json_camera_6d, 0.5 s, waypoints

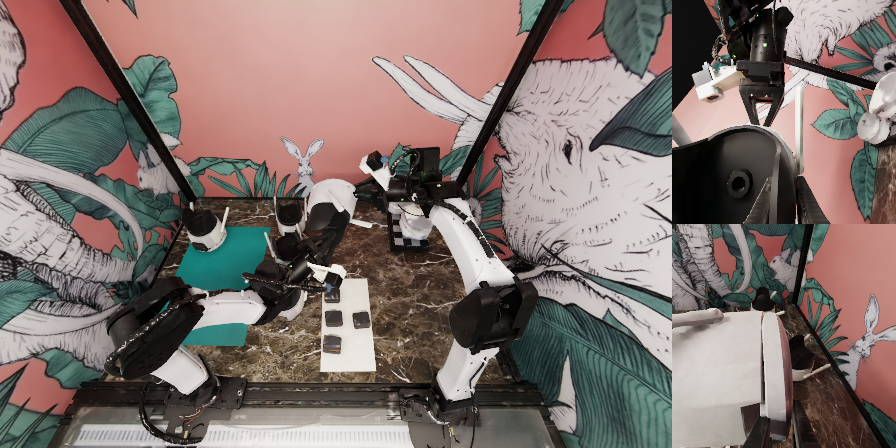R 54 -87 657, -90 -5 43, 28 -81 51, 15. L -9 35 644, 72 -68 16, 38 58 72, 16. Camera 795, 1 -64 -77
{"right": {"position": [0.054, -0.087, 0.657], "rotation": [-0.322, -0.585, -0.745, 0.283, -0.810, 0.514], "gripper": 0.015}, "left": {"position": [-0.009, 0.035, 0.644], "rotation": [0.582, 0.452, -0.676, 0.384, 0.580, 0.719], "gripper": 0.016}}

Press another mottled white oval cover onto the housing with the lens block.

{"right": {"position": [0.065, -0.087, 0.644], "rotation": [-0.308, -0.582, -0.752, 0.273, -0.812, 0.516], "gripper": 0.030}, "left": {"position": [-0.014, 0.032, 0.647], "rotation": [0.571, 0.475, -0.670, 0.376, 0.574, 0.727], "gripper": 0.000}}
